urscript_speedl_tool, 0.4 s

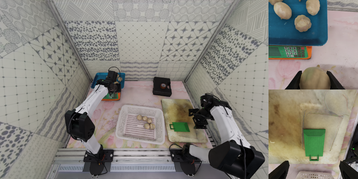R 431 654 236, 0 100 0, -1 0 -100, 90. L -145 594 489, 6 83 55, 100 -7 0, 46. Camera 799, 0 77 63, 100 0 0

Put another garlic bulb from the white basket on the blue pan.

speedl(in_tool([0.000, 0.000, 0.000, 0.00, 0.00, 0.00]), a=5) # right
rq_move(8) # right
speedl(in_tool([0.102, -0.165, 0.105, 0.08, 0.09, 0.00]), a=5) # left
rq_move(146) # left
